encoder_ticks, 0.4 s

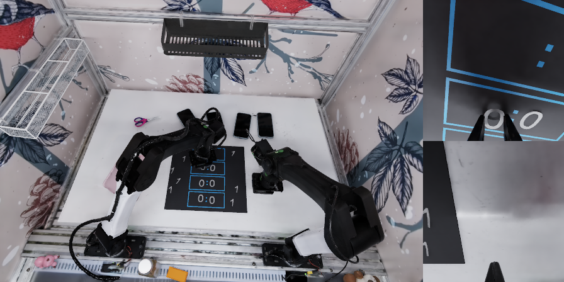R joints 25 83 52 -58 1 24, 207 -208 66, -1 0 -100, 1 -100 0, 0. L joints -40 127 99 -60 0 -57, 323 25 21, 0 0 -100, 28 -96 0, 19. Camera -113 -13 872, 55 1 -83, 5 -100 2
2335,2993,2635,1386,2058,2325,0,1593,3497,3169,1368,2052,1398,19

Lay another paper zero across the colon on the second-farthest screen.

2335,2993,2635,1386,2058,2325,0,1588,3504,3172,1366,2052,1386,16
